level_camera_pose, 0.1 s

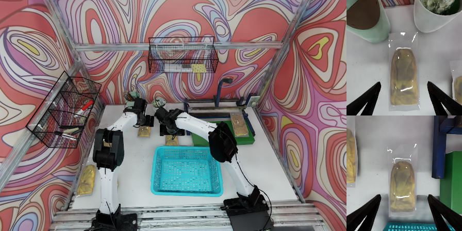R -13 796 560, 0 93 38, 100 -1 1, 92. L -190 802 642, 3 87 49, 100 0 -6, 92. Camera 880, -1 75 66, 100 1 0
R497699390500593538600499501092 L452701411503587549600500494092

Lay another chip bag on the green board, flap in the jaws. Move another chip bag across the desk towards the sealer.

R496702390500593537600499501092 L452703411503587549600500494092
